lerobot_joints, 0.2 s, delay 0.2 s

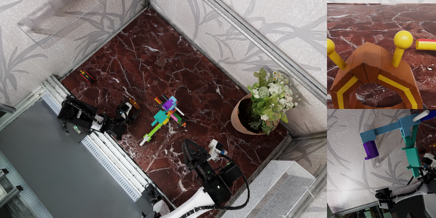R joints -10 84 87 -88 -82 19, 269 -182 356, 19 97 -14, -27 -9 -96, 46. L joints -63 108 13 58 -65 -34, 248 146 31, 96 10 -26, 11 -99 -1, 67. Camera 179 -152 1166, 15 15 -98, 71 -70 0
{"right_j1.pos": -9.8, "right_j2.pos": 84.2, "right_j3.pos": 87.1, "right_j4.pos": -87.9, "right_j5.pos": -81.8, "right_j6.pos": 19.5, "right_grip.pos": 49, "left_j1.pos": -63.2, "left_j2.pos": 107.6, "left_j3.pos": 12.5, "left_j4.pos": 58.2, "left_j5.pos": -65.2, "left_j6.pos": -33.5, "left_grip.pos": 71}

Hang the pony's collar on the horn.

{"right_j1.pos": -9.8, "right_j2.pos": 84.2, "right_j3.pos": 87.1, "right_j4.pos": -87.9, "right_j5.pos": -81.8, "right_j6.pos": 19.5, "right_grip.pos": 49, "left_j1.pos": -63.2, "left_j2.pos": 104.1, "left_j3.pos": 12.5, "left_j4.pos": 54.8, "left_j5.pos": -65.0, "left_j6.pos": -33.5, "left_grip.pos": 28}
